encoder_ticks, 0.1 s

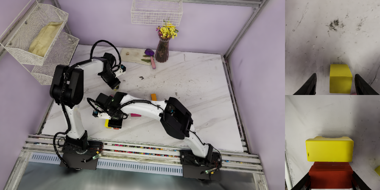R joints 70 129 106 -57 -4 -19, 142 150 47, -1 18 -98, 100 1 -1, 59. L joints -11 114 78 -45 6 32, 388 205 29, 14 -15 -98, -68 -73 1, 53. Camera -129 -6 832, 50 3 -87, 9 -100 2
2845,3516,3253,1405,2003,1827,59,1920,3343,2935,1534,2116,2406,53

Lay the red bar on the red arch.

2845,3516,3253,1405,2003,1827,46,1911,3341,2917,1548,2109,2402,54
